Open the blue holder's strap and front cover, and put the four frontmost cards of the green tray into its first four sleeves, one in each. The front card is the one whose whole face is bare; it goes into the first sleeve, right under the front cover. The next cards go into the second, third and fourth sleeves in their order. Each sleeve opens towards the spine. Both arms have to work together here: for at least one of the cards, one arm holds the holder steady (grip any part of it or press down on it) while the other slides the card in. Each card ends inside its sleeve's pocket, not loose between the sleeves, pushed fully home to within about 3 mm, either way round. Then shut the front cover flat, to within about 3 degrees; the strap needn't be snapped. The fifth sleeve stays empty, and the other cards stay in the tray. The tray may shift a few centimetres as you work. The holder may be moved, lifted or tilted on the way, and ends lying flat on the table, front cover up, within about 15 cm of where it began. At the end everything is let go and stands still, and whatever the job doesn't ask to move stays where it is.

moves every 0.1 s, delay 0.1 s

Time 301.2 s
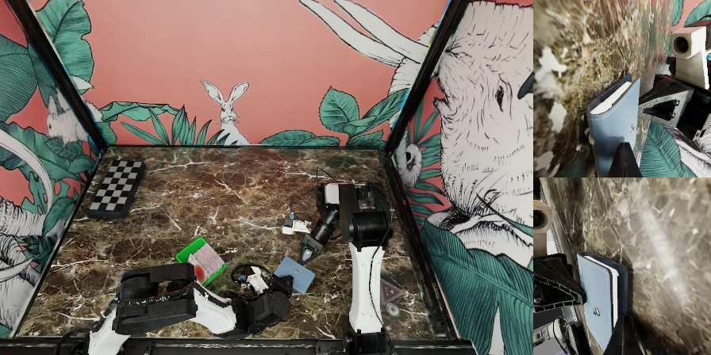C551 R529720344447563444537577552000 L523718331553544573525410536000

L499507494498502503500
L499507494498502503500
L499501494498502503500
R501501499 L499495494498502503500
L494487494497503504514
R501501498 L489478495495503505505
R501500498500501500514 L477473496491503508507
R500499497500501500508 L467469499489502510500
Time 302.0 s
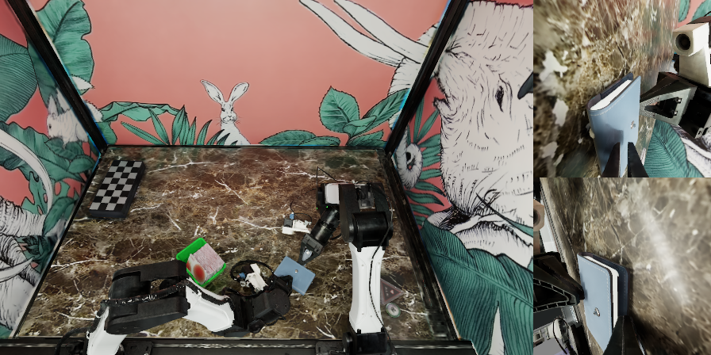C551 R529719344447563443536577552003 L519717329551554567536416541003

R501500497501500499505 L474467503492500504506
R502502499503499498500 L477459507492499500509
R502500499503499498505 L481451507492499497509
R502499499503499498506 L487447508494499495505
R501499499504499497511 L485444511494499495509
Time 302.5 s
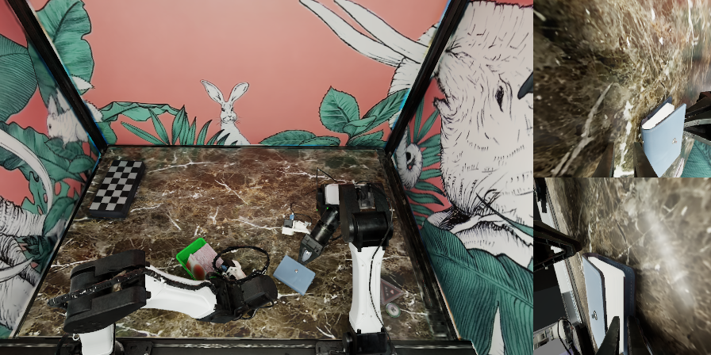C551 R528719343445561443536579550011 L501717328536577552555437555017

R501499499505499496508 L483446510493500497509
R501500499506499496505 L488448511496500495505
R502500499506499495509 L489444513496501495510
R501499499506499494508 L488443513496503496510
R502500499506499494505 L493446515498502495505
